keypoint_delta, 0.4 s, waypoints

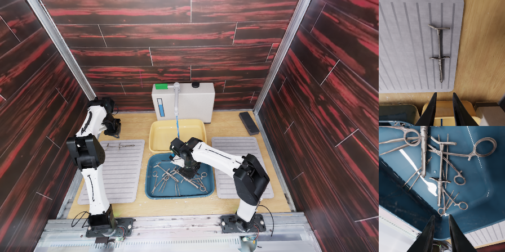R 3 786 333, 0 100 -1, 55 0 84, 24. L -420 769 564, 0 100 3, -5 -3 100, 26. Camera 894, 0 77 63, 100 0 0

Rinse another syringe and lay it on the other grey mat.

R470537483522507531533487540 L500500500500500504500500496
